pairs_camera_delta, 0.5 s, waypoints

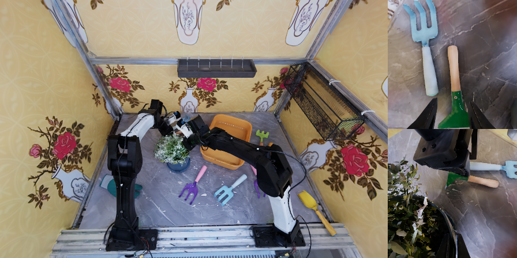R -51 66 811, -55 17 82, 64 -55 54, 8. L -143 9 916, 33 30 90, 57 70 -44, 36. Camera 796, 0 -64 -77

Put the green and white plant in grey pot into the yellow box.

R: position x=+13 y=-19 z=-40 rotation rx=-0.9 ry=+1.7 rz=-0.8 grip=-8 | L: grip=+1
